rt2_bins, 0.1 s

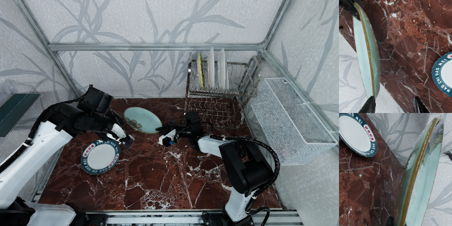R 363 -7 169, 21 96 -20, 51 6 86, 6. L 306 140 270, 43 -26 -87, -64 59 -49, 40. Camera -49 -59 799, 64 0 -77, 0 -100 0

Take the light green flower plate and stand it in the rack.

0 124 121 136 131 134 122 255 127 129 129 128 125 136 146
